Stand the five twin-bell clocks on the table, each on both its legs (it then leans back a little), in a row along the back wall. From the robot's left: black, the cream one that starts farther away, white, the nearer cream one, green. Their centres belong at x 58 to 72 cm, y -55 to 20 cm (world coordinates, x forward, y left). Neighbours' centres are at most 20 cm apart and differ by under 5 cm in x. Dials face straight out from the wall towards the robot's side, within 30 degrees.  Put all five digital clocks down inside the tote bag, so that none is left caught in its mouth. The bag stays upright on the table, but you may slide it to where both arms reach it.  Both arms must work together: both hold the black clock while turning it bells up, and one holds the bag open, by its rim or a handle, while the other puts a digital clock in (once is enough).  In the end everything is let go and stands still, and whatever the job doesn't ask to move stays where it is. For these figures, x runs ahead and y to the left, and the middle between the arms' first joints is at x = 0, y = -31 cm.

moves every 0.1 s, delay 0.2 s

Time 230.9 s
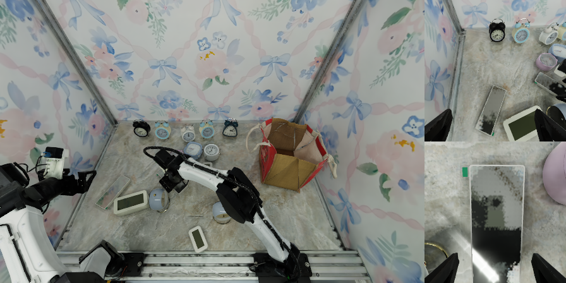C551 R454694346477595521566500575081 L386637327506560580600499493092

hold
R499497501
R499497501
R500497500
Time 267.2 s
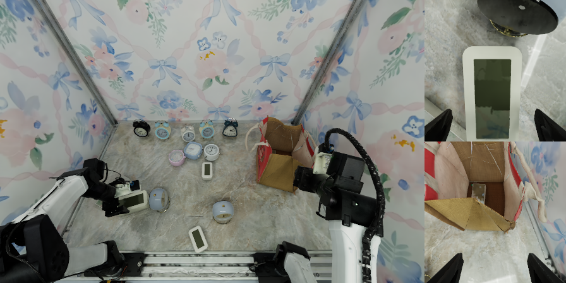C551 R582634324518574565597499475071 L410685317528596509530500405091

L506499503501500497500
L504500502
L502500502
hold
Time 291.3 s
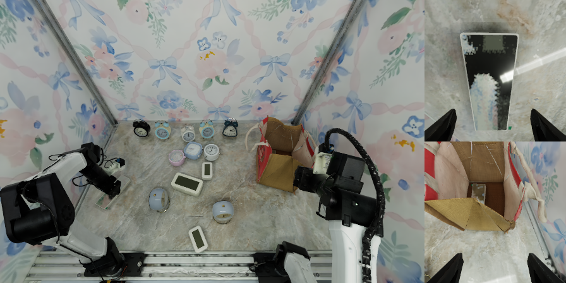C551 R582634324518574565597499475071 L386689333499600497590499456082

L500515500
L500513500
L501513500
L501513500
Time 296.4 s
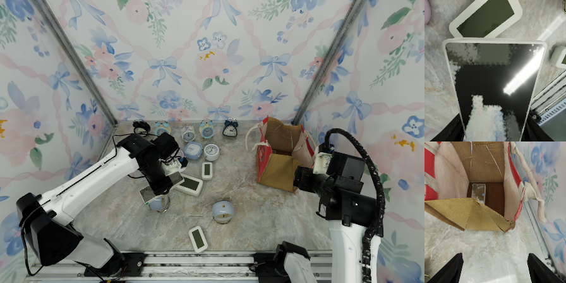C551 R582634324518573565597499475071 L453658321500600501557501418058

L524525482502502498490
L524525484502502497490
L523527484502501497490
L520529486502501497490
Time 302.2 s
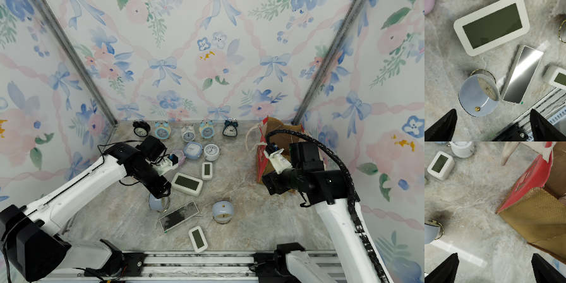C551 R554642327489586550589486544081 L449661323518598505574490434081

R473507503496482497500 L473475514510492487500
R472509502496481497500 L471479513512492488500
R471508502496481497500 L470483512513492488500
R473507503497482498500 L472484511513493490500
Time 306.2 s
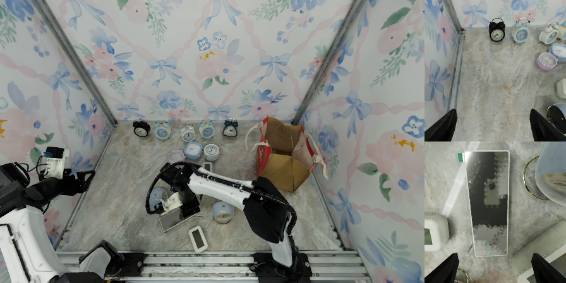C551 R471682313485599497453496588081 L386637327506560579600500492081

R505521488494497496500
R506520488494497496500
R507518487494497495500
R506515487494498495500
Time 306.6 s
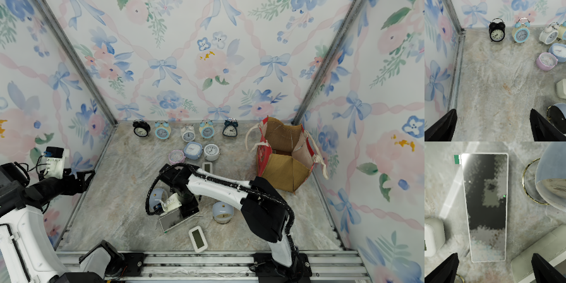C551 R470684313485599497452495588081 L386637327506560579600500492081

R507514488494498495500
R507514487494498495500
R507513487494498496500
R506512489495498496500
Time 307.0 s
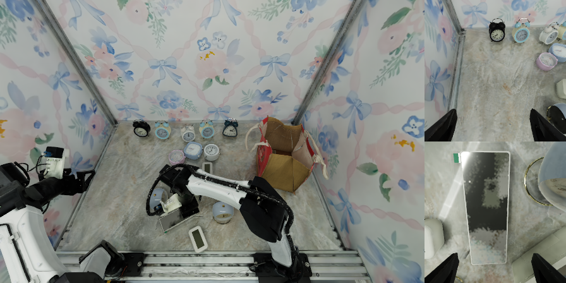C551 R470685313485599497452495587081 L386637327506560579600500492081

R505508491497498497500
R503503495
R503500497
R503499499
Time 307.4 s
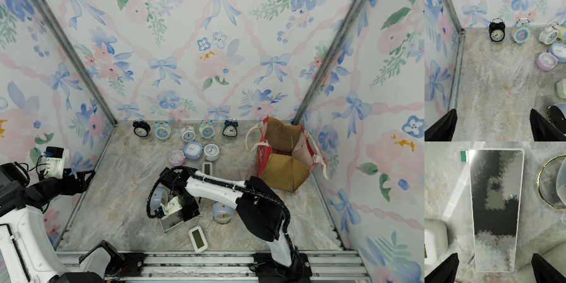C551 R470688311487599493450499587081 L386637327506560579600500492081

R502499500
hold
hold
hold
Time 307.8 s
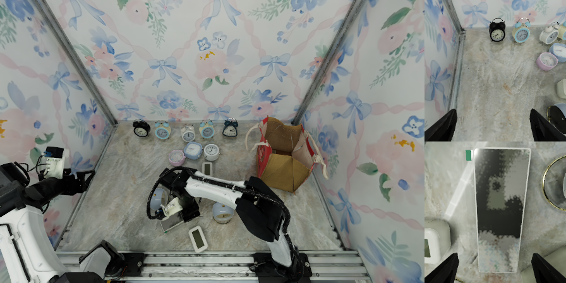C551 R471688310488599492450501586081 L386637327506561579600500493081

hold
R498499501
R495498501500501500500
R493504501
R490509501500502501500
R490514501
R490515502
R492514502
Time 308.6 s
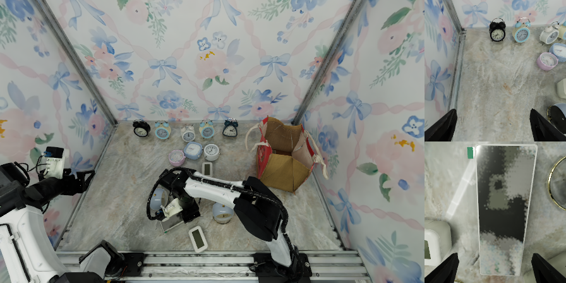C551 R471690309490599492450502586081 L386637327506561579600500493081

R493514502
R494513502
R494510502
R494510502
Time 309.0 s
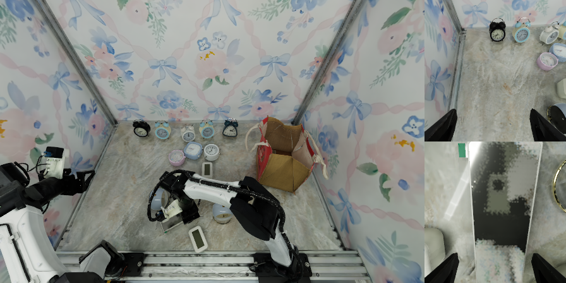C551 R470694309489599492450502586081 L386637327506561579600500493081

R494510502
R494511501
R495509501
R495506501
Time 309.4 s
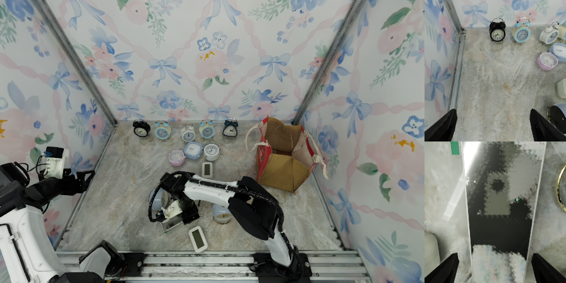C551 R470696310489599492450501586081 L386637327506561579600500493081

R495504501
R495503501
R496503501
R496503501
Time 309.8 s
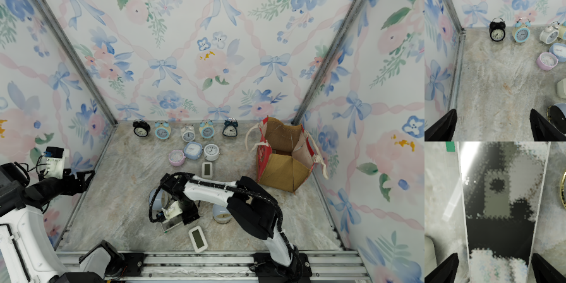C551 R470697310489599492450501586081 L386637327506561579600500493081

R496503501
R497502500
hold
hold
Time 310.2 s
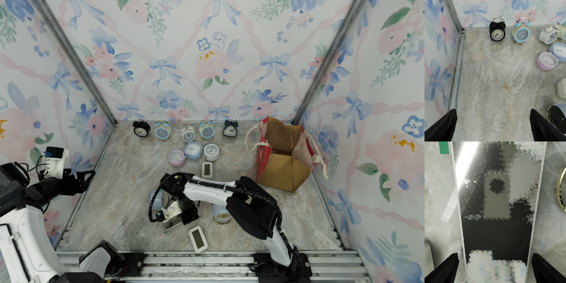C551 R469698310488599492451501587081 L386637327506561579600500493081

hold
hold
hold
R500499501500500500460
R500499500500500500460
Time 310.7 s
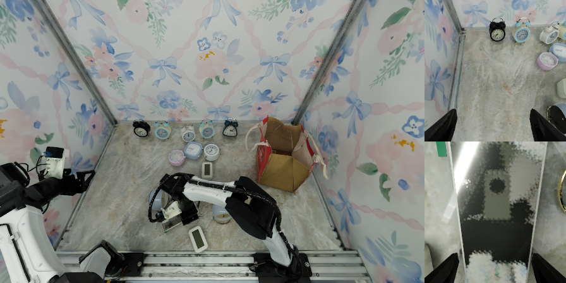C551 R469698310488599492451501587081 L386637327506561579600500493081

R500499501500500500472
R500499501500500500478
R500499500500500500478
R500499500500500500478
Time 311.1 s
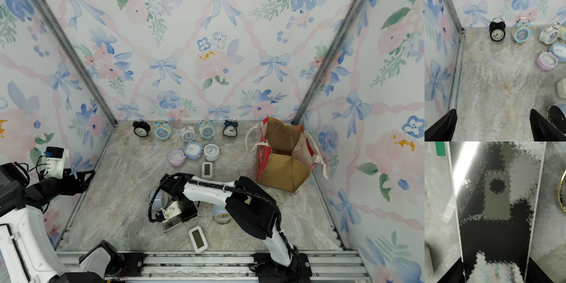C551 R469698310488599492451501587058 L386637327506561579600500493081

R500495500
R500491500
R500478500
R500466501
R501452503501501501490
R504442504501502501490
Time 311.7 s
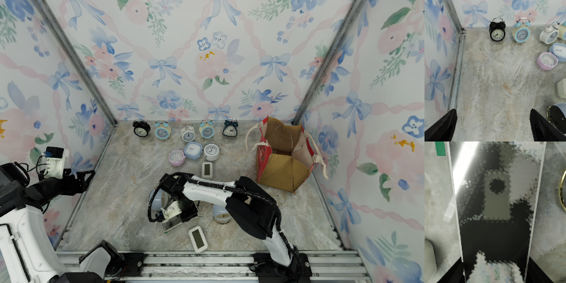C551 R469696310489599492451502587058 L386637327506561579600500493081

R514436511502508501490
R523432518503513502490
R535435525503519503490
R543440532504524502490
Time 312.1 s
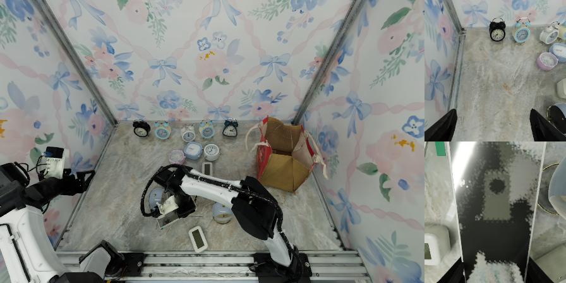C551 R468684311489599492453502588058 L386637327506561579600500493081

R547445532504527502490
R547448530505527502490
R547449526505527503490
R548449524506527503490
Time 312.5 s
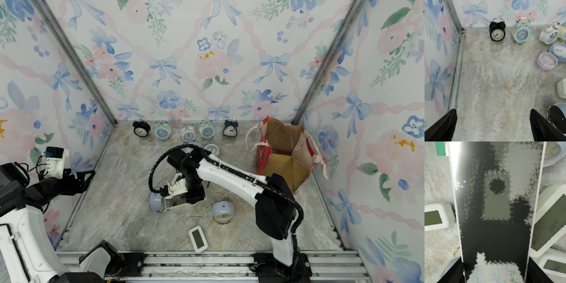C551 R480670321486599496475500597058 L386637327506561579600500493081

R547450524507528503490
R546452524507528503490
R543456526507528504490
R541458528508528504490
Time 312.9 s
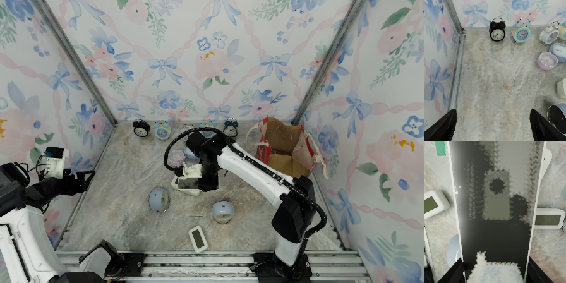C551 R494658329484599503502498600058 L386637327506561579600500493081

R539460528508528504490
R538460528509527505490
R540459526510527505490
R542459524510528505490
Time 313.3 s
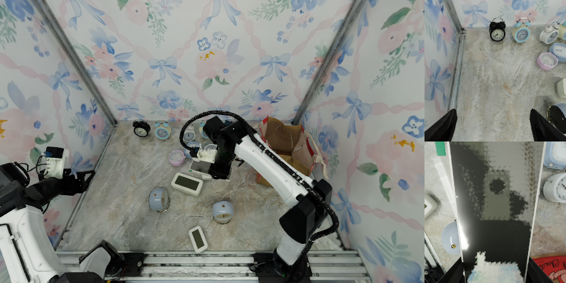C551 R505649337484598510530495595058 L386637327506561579600500493081

R543457522510528505490
R543457521511528505490
R545458518511528505490
R546459515511528505490
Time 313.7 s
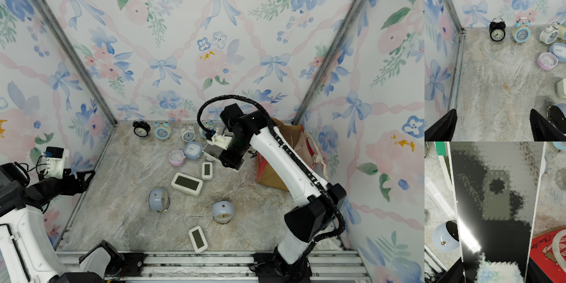C551 R517641346484597519555492583058 L386637327506561579600500493081

R547458512511528505490
R547457511511528505490
R547459509512528504490
R547461507512527504490
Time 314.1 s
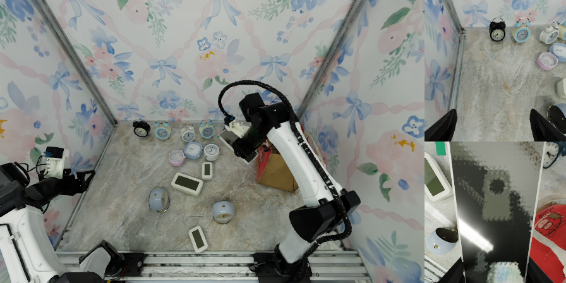C551 R530633351487595528576491565058 L386637327506561579600500493081

R535469503510520503490
R535473506510521503490
R538476509509522503490
R545481514509526503490
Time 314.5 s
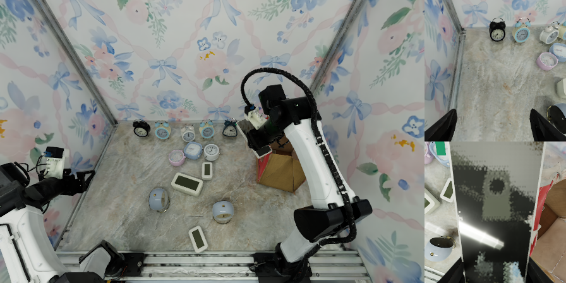C551 R542627354491593535589492544058 L386637327506561579600500493081

R549484518509528502490
R535488515508521501490
R534491518509520501490
R538493521509522501490
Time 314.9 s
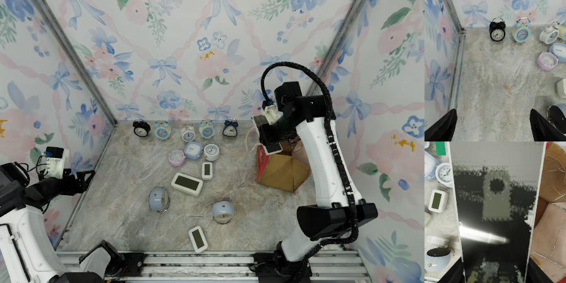C551 R554625356497593538597495522058 L386637327506561579600500493081

R533494520508518500490
R539499520507521500490
R541501520507522500490
R535498518508518500490
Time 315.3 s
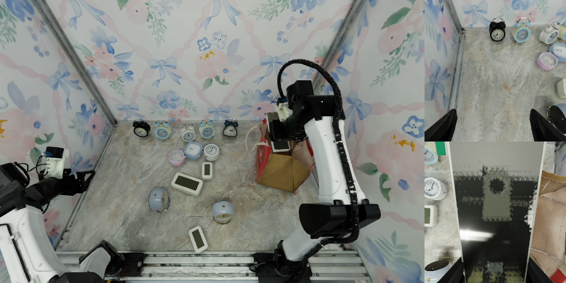C551 R563625359502592540600497504058 L386637327506561579600500493081

R536505516506518499490
R534511515504517500490
R529524514501514500490
R524532512498511500490
